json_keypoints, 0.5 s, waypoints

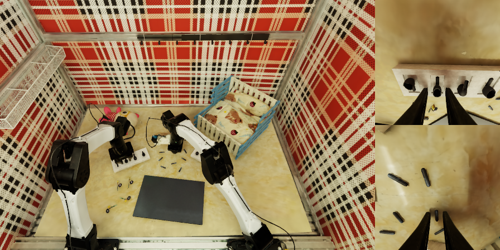R 437 10 19, 9 12 -99, 99 -12 7, 22. L 368 246 33, -1 0 -100, 43 -90 -1, 31. Camera -118 -56 885, 64 0 -77, 0 -100 0
{"right": {"points": [426.2, -4.4, 138.0, 416.1, 12.3, 17.7, 457.3, 7.1, 20.8]}, "left": {"points": [369.6, 245.5, 152.6, 378.8, 222.8, 32.4, 357.0, 268.4, 32.8]}}

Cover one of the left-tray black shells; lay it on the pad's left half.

{"right": {"points": [426.2, -9.9, 131.6, 413.7, 6.4, 11.6, 454.2, 1.9, 13.7]}, "left": {"points": [368.9, 245.1, 153.6, 379.0, 222.7, 33.5, 357.6, 268.0, 33.7]}}
